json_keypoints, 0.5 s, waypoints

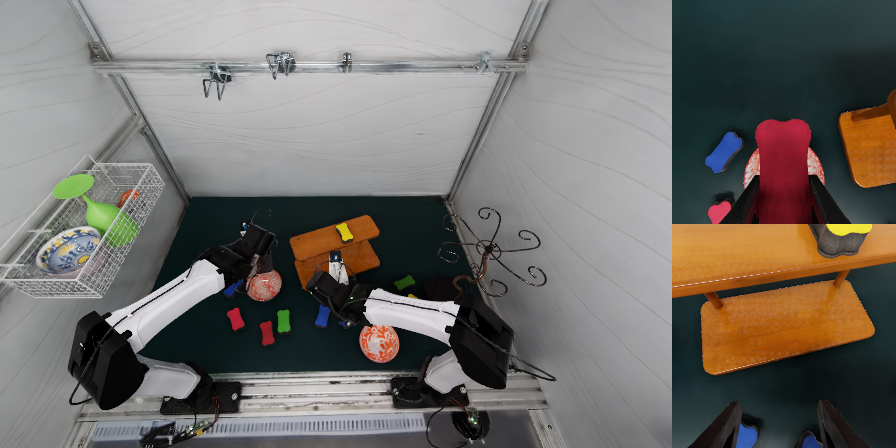R 273 -62 127, 74 5 -67, 10 -99 3, 53. L 326 178 173, 61 11 -78, 19 -98 1, 31. Camera -131 -45 879, 64 -2 -76, -2 -100 1
{"right": {"points": [183.3, -68.5, 207.3, 268.9, -25.9, 126.0, 276.3, -98.5, 128.6]}, "left": {"points": [252.8, 165.2, 267.1, 331.1, 153.0, 173.5, 321.6, 203.2, 172.9]}}

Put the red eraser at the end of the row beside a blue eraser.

{"right": {"points": [268.7, -127.7, 257.4, 327.1, -67.8, 164.0, 353.5, -135.9, 165.4]}, "left": {"points": [192.3, 311.3, 188.6, 275.3, 306.2, 100.1, 268.3, 342.9, 99.3]}}
